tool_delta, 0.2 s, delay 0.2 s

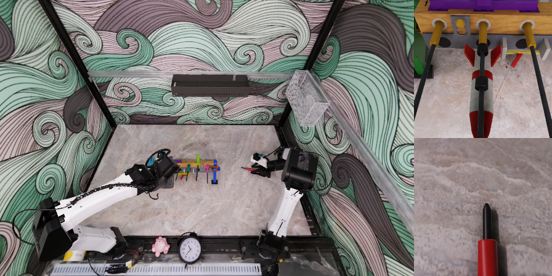R 267 876 521, -73 65 19, 25 -1 97, 37. L -180 726 383, 0 85 53, 100 -1 1, 37. Camera 896, 1 76 65, 100 -1 0

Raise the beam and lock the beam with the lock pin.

R502503510500500500501 L500500500500500500499
